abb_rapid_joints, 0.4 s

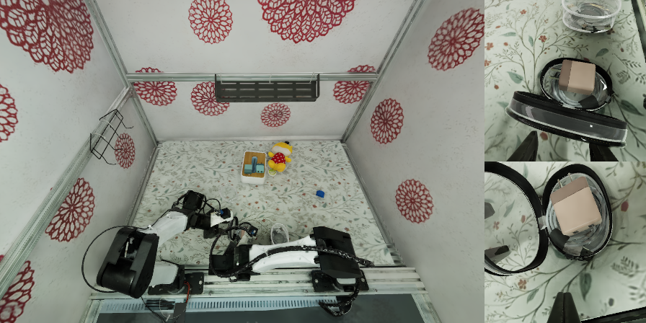R joints 87 113 79 -49 30 116, 103 79 56, 53 9 -84, -41 -84 -35, 0. L joints -15 78 29 -21 46 60, 193 125 59, 4 -77 -64, -100 -8 3, 44. Camera -134 62 879, 64 -1 -77, -2 -100 0
T_ROB_R: MoveAbsJ [87.4,113.2,78.8,-48.5,30.2,116.2], vmax, fine, tool0;
T_ROB_R: g_MoveTo 0.0;
T_ROB_L: MoveAbsJ [-15.3,78.0,28.7,-21.1,46.4,59.9], vmax, fine, tool0;
T_ROB_L: g_MoveTo 44.1;

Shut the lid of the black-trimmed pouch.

T_ROB_R: MoveAbsJ [86.4,116.2,80.2,-45.1,33.2,116.1], vmax, fine, tool0;
T_ROB_R: g_MoveTo 0.2;
T_ROB_L: MoveAbsJ [-21.8,79.8,26.6,-4.9,51.0,49.5], vmax, fine, tool0;
T_ROB_L: g_MoveTo 44.2;
